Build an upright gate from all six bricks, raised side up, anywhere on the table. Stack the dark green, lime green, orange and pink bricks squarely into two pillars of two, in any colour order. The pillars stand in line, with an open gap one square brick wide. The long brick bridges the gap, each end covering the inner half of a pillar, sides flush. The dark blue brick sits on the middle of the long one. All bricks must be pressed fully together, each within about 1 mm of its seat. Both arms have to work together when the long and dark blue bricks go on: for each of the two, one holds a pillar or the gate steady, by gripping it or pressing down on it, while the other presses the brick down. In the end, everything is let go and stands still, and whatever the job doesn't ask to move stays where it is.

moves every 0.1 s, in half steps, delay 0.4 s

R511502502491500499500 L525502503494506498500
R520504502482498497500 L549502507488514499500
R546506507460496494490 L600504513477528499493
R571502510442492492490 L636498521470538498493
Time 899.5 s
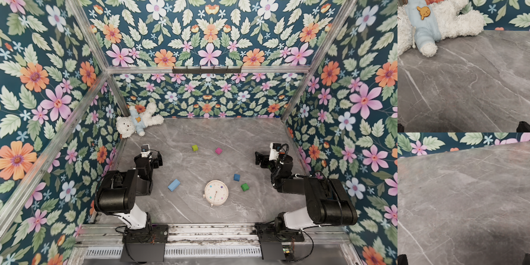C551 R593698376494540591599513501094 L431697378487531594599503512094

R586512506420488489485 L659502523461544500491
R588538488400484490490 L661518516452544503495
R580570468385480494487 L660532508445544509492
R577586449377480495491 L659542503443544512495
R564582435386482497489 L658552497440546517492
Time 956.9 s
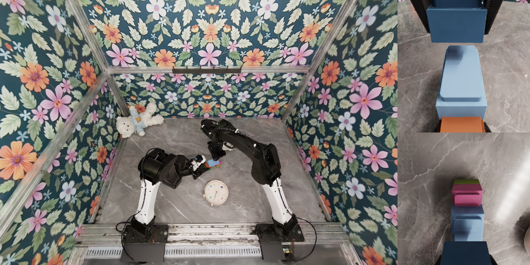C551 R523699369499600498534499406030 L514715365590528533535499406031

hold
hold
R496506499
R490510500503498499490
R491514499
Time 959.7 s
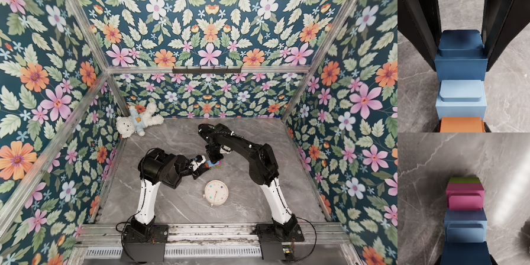C551 R521705367501600497535497406031 L514715365590528533535499406031

R501498498503500502490
hold
hold
hold
hold
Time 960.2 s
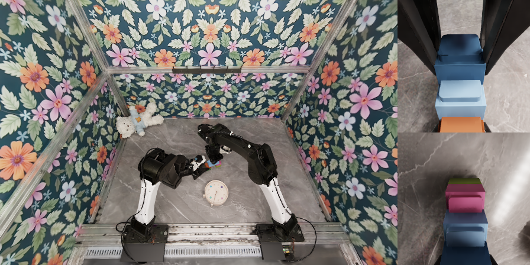C551 R521705367501600497535496406031 L514715365590528533535499406031

hold
hold
hold
hold
R500500500500500500525 L500500500500500500534
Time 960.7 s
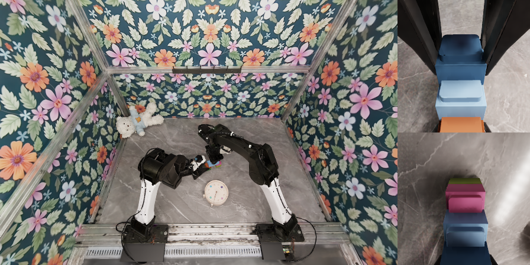C551 R521705367500600498535498406031 L514715365590528533535499406031

R501500498500500500525 L500500500500500500534
R500498500500500500523 L500500500501500498529
R499492502
R498478503 L482482495
R498468503 L463470487503502499500
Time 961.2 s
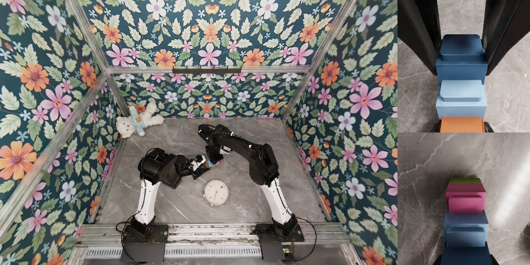C551 R521706367501600498535498406043 L514715365590528533535498406048

R504436501 L438446477498502511500
R515410493 L424418479498504520500
R532418481 L439426480497506522500
R547434471 L457462475491508523500
R544454475 L477518467482508519500
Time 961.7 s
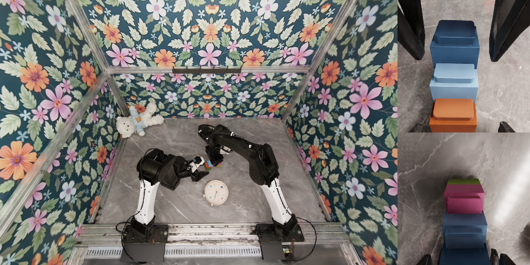C551 R521705367500600498535498406055 L510715362589531533536496407063

R530468484 L488532475481508514500
R519482496 L494514488491506506500
R518488498 L497498498
R517488497 L499488504
R517486497 L501486506
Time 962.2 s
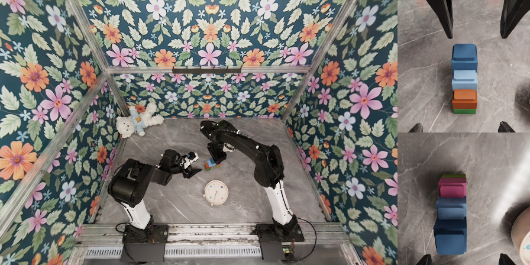C551 R523695364500600499535499406055 L501703360585540533536500407063

R514486497 L503482507505504496500
R508486498 L504484505505502496500
R504490498 L502488504
R501496498 L501492503
L501492503
